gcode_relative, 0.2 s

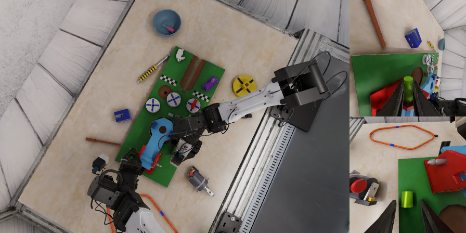R 288 100 43, 7 76 -64, 100 -9 0, 48. L 436 167 87, 33 -67 -67, -1 -71 71, 15. Camera 318 72 845, 6 -12 -99, -89 -46 0

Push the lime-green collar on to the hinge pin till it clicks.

T1 G91 G1 X0.0 Y4.6 Z-3.9 A0.0 B0.0 C0.0 S46.7
T2 G91 G1 X0.0 Y0.0 Z0.0 A0.0 B0.0 C0.0 S0.0
